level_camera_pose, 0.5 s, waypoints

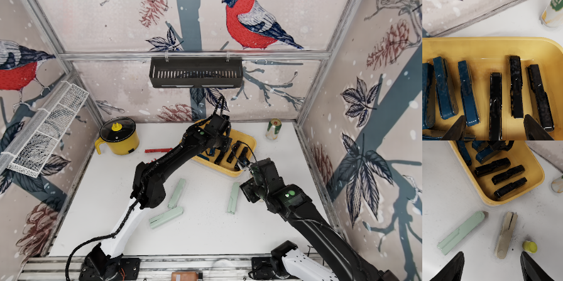R 151 687 380, -15 75 65, 83 -26 49, 59. L 50 738 619, 30 75 59, 89 0 -46, 60. Camera 869, 0 76 65, 100 0 0
R538672345485575565583474549059 L513685405530575559589500454060

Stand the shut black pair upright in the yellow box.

R538672345485574565583474549060 L494671392524580556592501460060
